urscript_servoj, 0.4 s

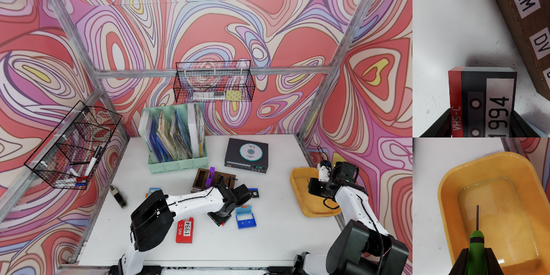R joints -30 79 52 -34 -12 -11, 308 -440 114, 53 -5 -85, -25 -96 -10, 15. L joints -61 118 89 -59 -12 -107, 222 -28 47, 21 7 -97, 71 -70 10, 59. Camera -89 3 843, 70 3 -71, 1 -100 -3
servoj([-0.5268, 1.3837, 0.9077, -0.5895, -0.2065, -0.1907]) # right
rq_move(211) # right
servoj([-1.0725, 2.0619, 1.5518, -1.0235, -0.2110, -1.8632]) # left
rq_move(88) # left

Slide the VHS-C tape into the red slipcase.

servoj([-0.5310, 1.4653, 0.7681, -0.3531, -0.1362, -0.2575]) # right
rq_move(255) # right
servoj([-1.0816, 2.1002, 1.5163, -1.0801, -0.2163, -1.8744]) # left
rq_move(203) # left
